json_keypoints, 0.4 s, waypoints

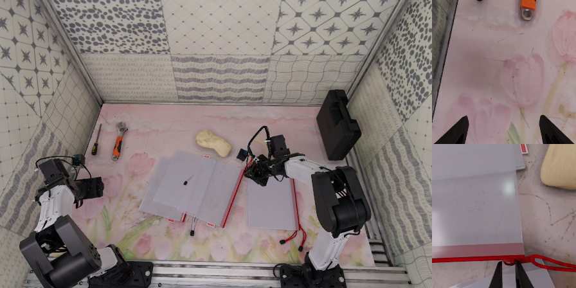R 351 -113 45, 22 59 -78, 93 -36 -1, 11. L 259 451 91, 48 7 -87, 17 -99 1, 74. Camera -122 -17 946, 56 3 -83, 3 -100 -1
{"right": {"points": [325.2, -184.2, 138.6, 337.0, -107.8, 45.5, 366.0, -119.1, 45.1]}, "left": {"points": [201.6, 442.4, 195.4, 267.4, 404.9, 91.2, 251.3, 497.2, 90.0]}}

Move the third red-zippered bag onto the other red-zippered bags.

{"right": {"points": [311.2, -347.4, 140.7, 316.3, -269.9, 48.3, 341.5, -276.2, 48.0]}, "left": {"points": [201.6, 442.1, 195.4, 267.3, 404.7, 91.2, 251.3, 496.8, 89.9]}}
